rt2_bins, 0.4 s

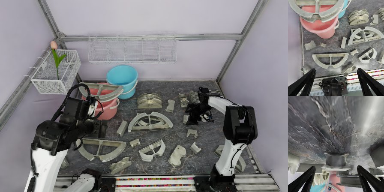R 373 -231 39, 8 42 -90, -99 15 -1, 92. L 180 264 306, 55 -7 -83, -14 -99 0, 92. Camera -122 62 864, 64 -1 -77, -1 -100 0

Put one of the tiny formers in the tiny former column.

0 125 130 122 127 132 129 71 128 128 128 128 128 128 0
